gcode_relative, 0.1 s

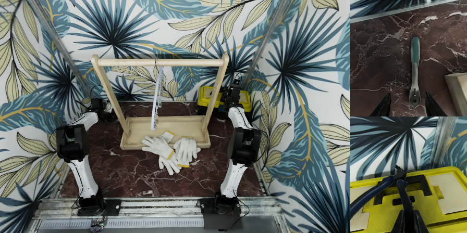R 591 -426 230, 86 -27 -43, -33 -94 -6, 13. L 541 352 70, 60 -10 -79, -21 -98 -4, 46. Camera -107 -60 888, 62 -2 -78, -1 -100 2

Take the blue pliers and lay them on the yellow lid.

T1 G91 G1 X1.0 Y-0.7 Z-1.0 A0.0 B-0.1 C0.0 S0.0
T2 G91 G1 X2.5 Y-0.2 Z-0.7 A0.0 B0.0 C0.0 S45.9
